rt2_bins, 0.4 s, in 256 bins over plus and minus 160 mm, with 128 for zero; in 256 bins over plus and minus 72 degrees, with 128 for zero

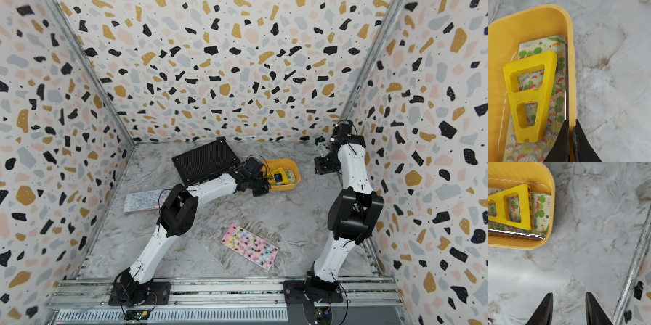R 410 -383 184, 28 7 -96, 22 -97 0, 31. L 408 -179 62, 27 -65 -71, -96 -10 -27, 6. Camera -123 -52 880, 64 -1 -77, -1 -100 1

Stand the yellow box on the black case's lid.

0 128 128 128 128 128 128 170 125 133 167 128 129 128 255
